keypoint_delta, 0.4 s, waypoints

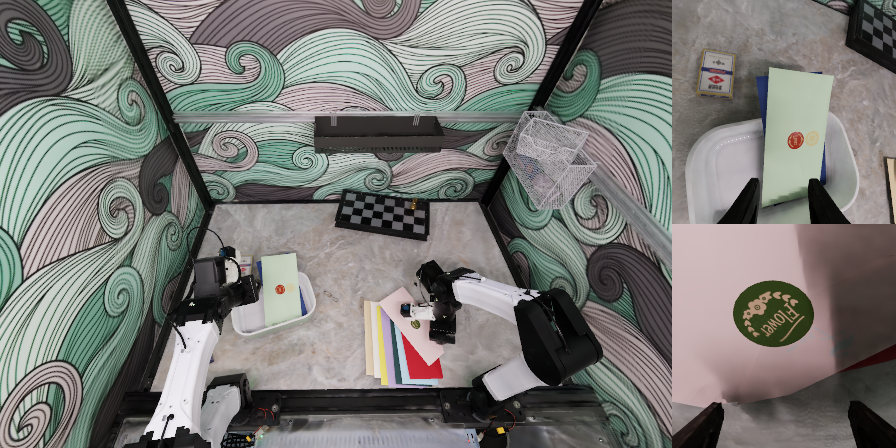R 308 868 360, 15 99 -1, 22 -3 98, 90. L -227 722 411, 20 72 66, 95 -32 6, 36. Camera 890, 0 75 66, 100 0 0

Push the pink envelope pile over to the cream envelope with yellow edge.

R470512504484498490492506498 L500500500504499500496501500
